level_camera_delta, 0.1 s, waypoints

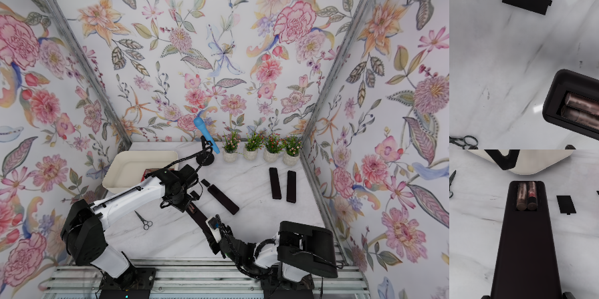R -66 789 278, -67 35 66, 71 2 70, 47. L -200 742 370, -9 98 19, 87 17 -46, 58. Camera 870, 0 73 68, 100 0 0

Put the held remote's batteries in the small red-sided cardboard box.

R500501500500500501455 L549500488473534495500
